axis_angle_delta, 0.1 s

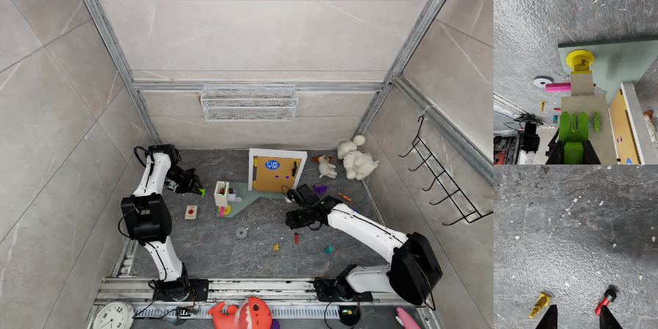R 234 -128 104, 22 26 -94, 31 -93 -19, 36. L 334 257 188, -5 -56 -83, 99 -16 5, 13. Camera -120 63 901, 64 0 -77, 0 -100 0

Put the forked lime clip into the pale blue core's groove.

right position: -0.7 -2.2 -1.0; rotation: -0.39 0.68 -0.62 15.3; gripper: 3.6
left position: 0.7 -3.4 1.7; rotation: -0.89 0.34 0.29 12.3; gripper: 0.0
